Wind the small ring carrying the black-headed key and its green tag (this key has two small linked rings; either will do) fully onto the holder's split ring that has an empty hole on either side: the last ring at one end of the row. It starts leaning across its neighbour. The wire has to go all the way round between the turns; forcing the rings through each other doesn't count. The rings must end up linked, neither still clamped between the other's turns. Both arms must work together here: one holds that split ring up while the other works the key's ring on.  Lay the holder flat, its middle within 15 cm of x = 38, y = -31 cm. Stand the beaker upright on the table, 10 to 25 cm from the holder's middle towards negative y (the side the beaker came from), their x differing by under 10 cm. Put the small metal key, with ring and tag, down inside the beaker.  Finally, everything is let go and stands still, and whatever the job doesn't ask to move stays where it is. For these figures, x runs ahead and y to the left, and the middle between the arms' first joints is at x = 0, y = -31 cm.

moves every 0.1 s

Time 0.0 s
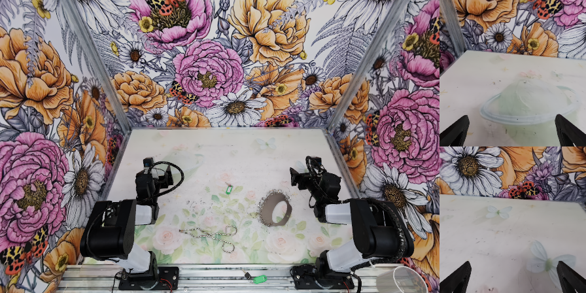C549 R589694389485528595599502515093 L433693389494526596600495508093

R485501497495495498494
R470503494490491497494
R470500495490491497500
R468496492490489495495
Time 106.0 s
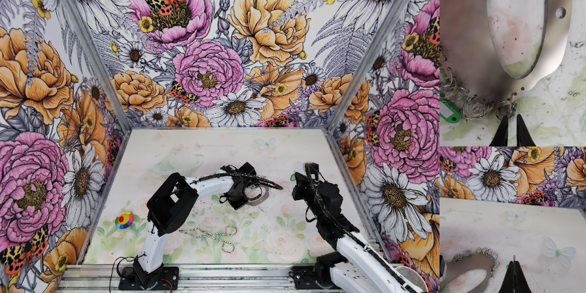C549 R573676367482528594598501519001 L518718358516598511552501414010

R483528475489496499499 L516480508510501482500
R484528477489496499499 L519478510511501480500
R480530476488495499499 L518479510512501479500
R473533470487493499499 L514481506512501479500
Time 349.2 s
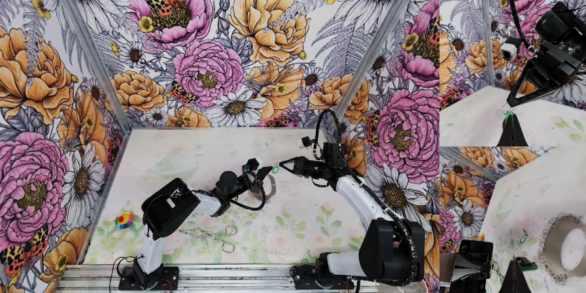C549 R559670376421541546557576530001 L549668371587486547547500412000

R496501495 L496504507498496501500
R496502495 L497504507498496501500
R496502496 L497504507498496501500
R497502496 L497504507499496501500
R497502496 L497503507499496501500
R497502496 L496503507499496501500
R497502496 L496503507499496501500
R497502496 L497503507499496501500
R509506498499498500499 L496503507499496501500
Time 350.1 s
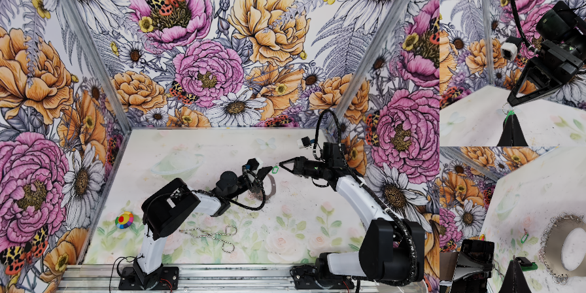C549 R559671376421541545556577530001 L549668371587486547547500412000

R521510501 L496503507499496501500
R526516507502495497499 L496503507499496501500
R525517513507493495499 L496503507499496501500
R517516517512488492499 L496514513494492506506
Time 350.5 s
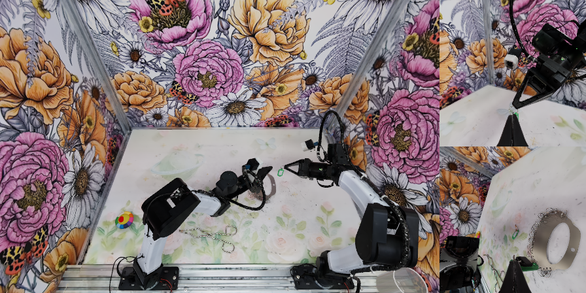C549 R566678378420544542557577529001 L549668371587487548548499412000

R512516519515485491499 L496524519489488511506
R509519522517483489499 L497531523486486516507
R507522524519481488499 L498530524485485517506
R506525524519481488499 L498525526485485517506
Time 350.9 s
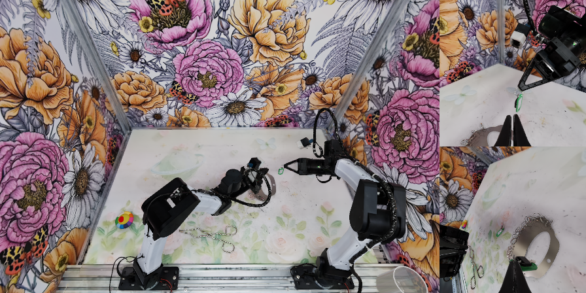C549 R569687386419547535558566547001 L548680377581508558559496419004

R506526524519481487499 L498524525485484517505
R507526524519481487499 L498526523484485518505
R507527524518481486499 L497530522484485518500
R505519515514486489499 L496536522483485519505
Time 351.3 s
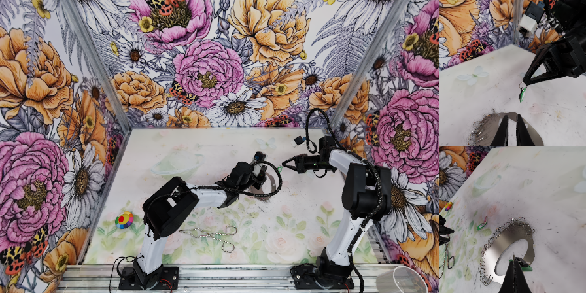C549 R570696395418550528554551567001 L548686384569529566570495429010

R504511505508491492499 L495542521482484520500
R502503498504495495499 L495542519482485519505
R502500500502497497499 L496539517483486518500
R502500501501499497499 L496535516485488516500
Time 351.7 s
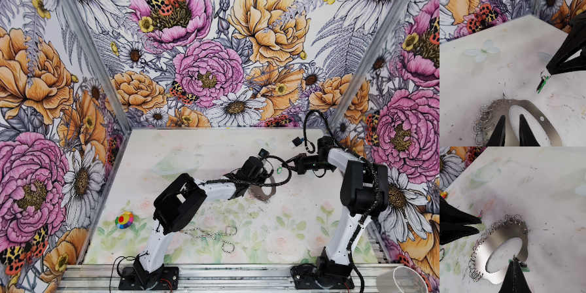C549 R571697395418552526552545573001 L548698391554551567579497439015

R502500502 L497533515486489514500
R502500501 L496523510490492510500
R502500502 L497519508492493508500
R502500501 L498516508493494506500
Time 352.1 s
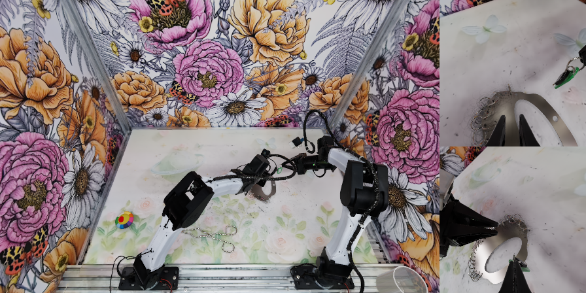C549 R571698395419552526552545573001 L549707394543564564583499444015

R502499502 L502512511495494505500
R503500502 L501507508497496503500
R502500501 L499506507497496503500
R502500502 L499504507497496503500
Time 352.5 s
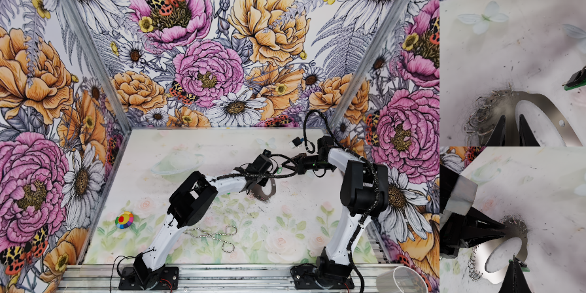C549 R571698395419552526552545573001 L550711395539568562584500447015

R502500501 L502503510498496502500
R502499502 L501504510498496502500
R502499502 L499505510498496502500
R502500501 L499505510498496503500
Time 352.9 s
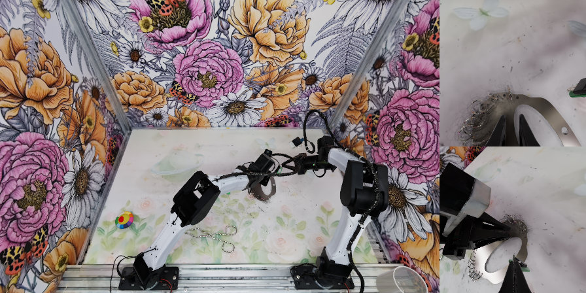C549 R571698395419552526552545573001 L551714396537571560585499448015

R503500502 L498502509499496502500
R502499502 L497499508500496501500
R502499501 L496497507501497501500
R502500501 L497496508501497501500
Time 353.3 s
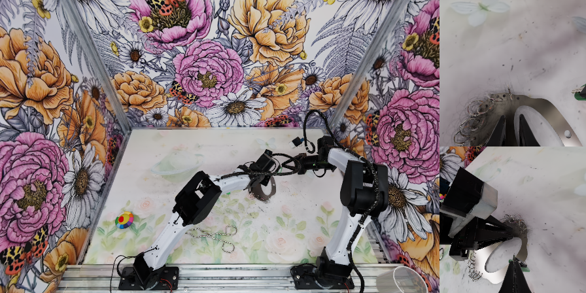C549 R571698395419552526552545573001 L551715396536572559586499449015

R502499502 L497496508
R502499501 L497495508
R502499501 L497495508
R502500502 L498495508502498500500
